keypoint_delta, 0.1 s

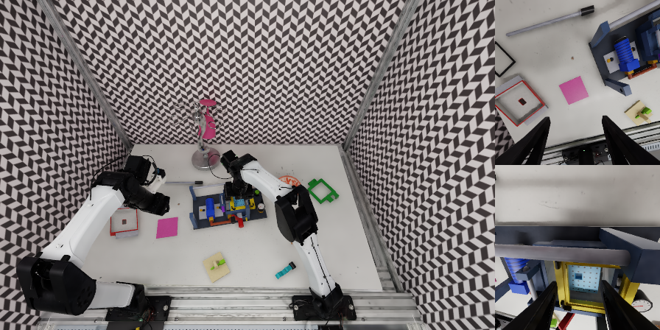R -50 812 483, -15 99 5, 98 14 17, 62. L -327 713 393, 7 97 24, 97 0 -25, 72. Camera 880, -1 77 63, 100 1 0

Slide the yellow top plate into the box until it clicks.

R504486499493498501502500502 L500500500496500501505500499
